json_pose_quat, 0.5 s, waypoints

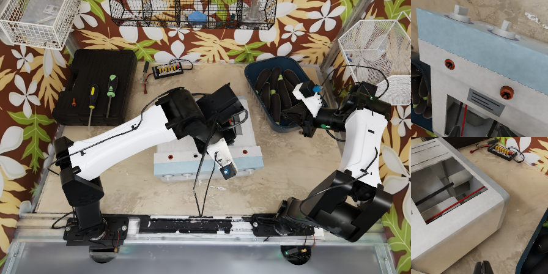R 279 -295 248, 49 71 -50, 82 -57 -1, 0. L 189 -101 240, 18 -38 -91, -27 87 -42, 29. Camera -113 -36 834, 48 -2 -88, -2 -100 1
{"right": {"position": [0.279, -0.295, 0.248], "rotation": [0.234, -0.769, -0.400, -0.441], "gripper": 0.000}, "left": {"position": [0.189, -0.101, 0.240], "rotation": [0.060, -0.151, 0.964, -0.208], "gripper": 0.029}}

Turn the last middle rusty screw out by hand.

{"right": {"rotation": [0.235, -0.768, -0.400, -0.442]}, "left": {"position": [0.187, -0.094, 0.218], "rotation": [0.046, -0.019, 0.994, -0.097], "gripper": 0.030}}
